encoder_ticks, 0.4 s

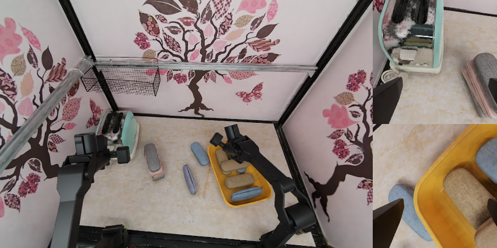R joints 21 102 81 -36 3 50, 426 -146 139, 53 16 -84, -39 -83 -40, 85. L joints 10 62 76 -59 0 0, 285 353 291, 70 12 -70, 16 -99 0, 86. Camera -43 18 885, 64 4 -77, 6 -100 0
2290,3207,2965,1642,2078,2622,85,2159,2750,2908,1381,2050,2053,86

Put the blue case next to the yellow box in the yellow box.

2327,3357,3168,1545,2041,2325,85,2159,2750,2908,1381,2050,2053,86
